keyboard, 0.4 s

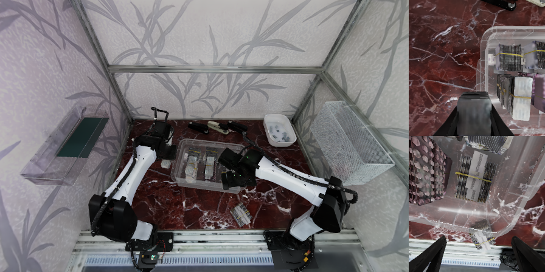R 149 739 326, 0 99 15, 99 -2 13, 93. L -163 697 456, 5 90 43, 99 0 -13, 37. Camera 883, 1 77 63, 100 -1 0

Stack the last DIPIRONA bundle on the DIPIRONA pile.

R> d11 f12 s41 i3 q8 j1 L> x13
